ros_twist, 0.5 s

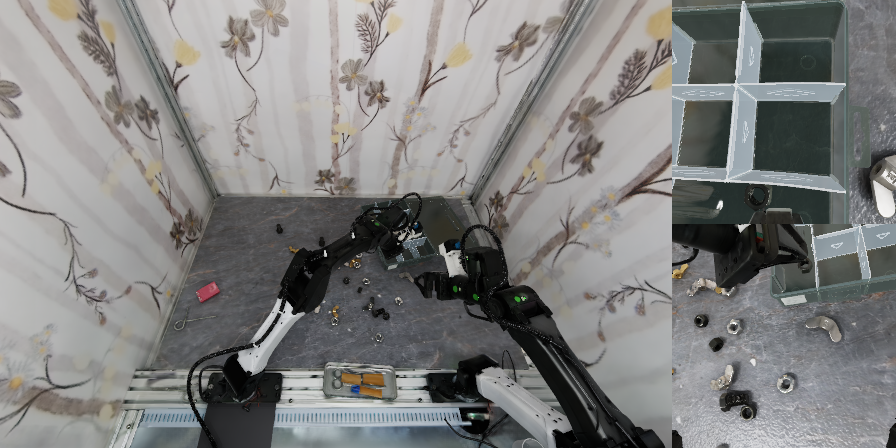R 230 -213 204, 58 32 -75, 20 -95 -25, 96. L 414 -159 91, 27 -51 -82, -94 -30 -12, 12. Camera -130 69 884, 63 -1 -77, 0 -100 2

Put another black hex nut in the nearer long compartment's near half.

right_twist: {linear: {x: 0.000, y: 0.000, z: 0.000}, angular: {x: 0.00, y: 0.00, z: 0.00}}
right_gripper: {position: 0.096}
left_twist: {linear: {x: 0.000, y: 0.002, z: -0.076}, angular: {x: 0.07, y: 0.07, z: 0.00}}
left_gripper: {position: 0.000}
